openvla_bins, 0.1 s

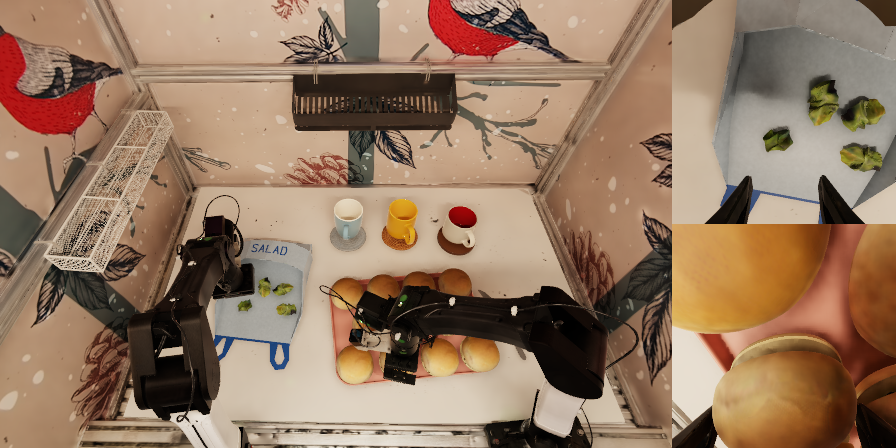R 150 306 838, 9 62 78, 22 -77 60, 92. L -235 166 900, 3 47 88, 99 -14 4, 49. Camera 897, -1 -61 -79

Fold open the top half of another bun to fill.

124 120 123 129 125 128 255 128 130 132 129 128 129 134
